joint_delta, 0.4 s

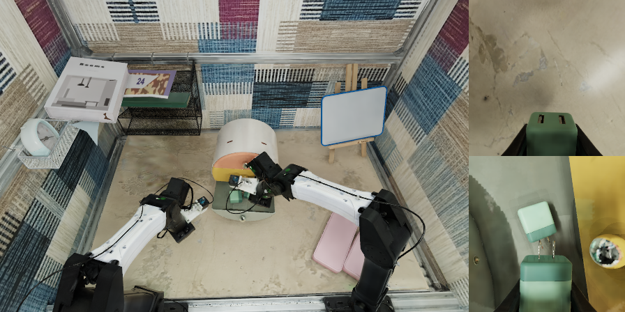R joints 41 105 81 -38 2 -35, 345 -10 107, 37 28 -89, 91 -29 29, 42. L joints -17 75 47 -49 0 34, 240 232 68, 19 -6 -98, -77 -63 -11, 41. Camera -117 74 885, 63 -2 -77, -3 -100 0

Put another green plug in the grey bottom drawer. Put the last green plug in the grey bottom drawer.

R496528477557511489489 L486530534481535632490
